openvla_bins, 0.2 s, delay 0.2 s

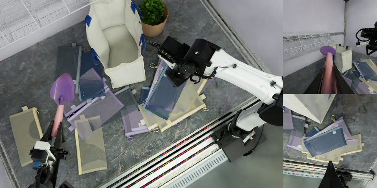R 127 -64 871, -10 15 98, 77 -62 17, 0. L -252 95 705, 15 -98 14, 99 16 5, 23. Camera 1010, 0 -26 -97

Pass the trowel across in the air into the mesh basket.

128 128 128 129 128 128 0 97 114 112 124 125 108 43
